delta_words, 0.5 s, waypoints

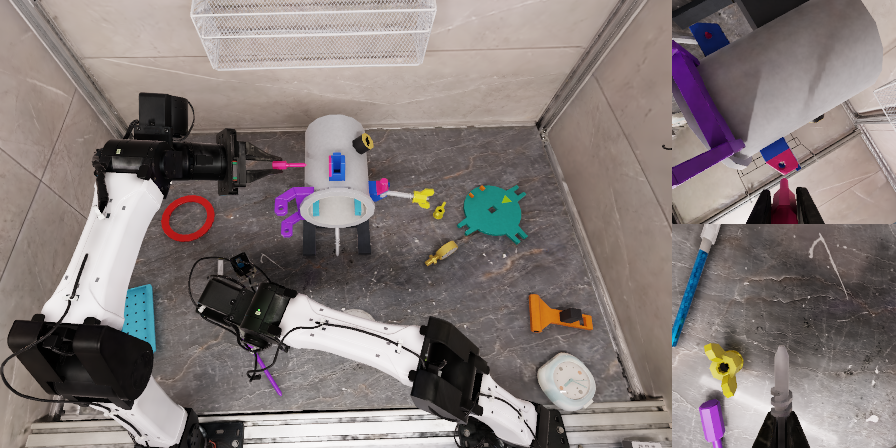R -137 758 196, -15 93 34, 89 -3 46, 8. L -106 539 389, 86 44 27, -2 -50 87, 13. Camera 838, 0 89 45, 100 0 0

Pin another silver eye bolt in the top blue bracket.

R right 9 up 108 away 27 tipaway 21 cw 3 tipleft 11 close 8 L right 0 tipaway 0 close 13
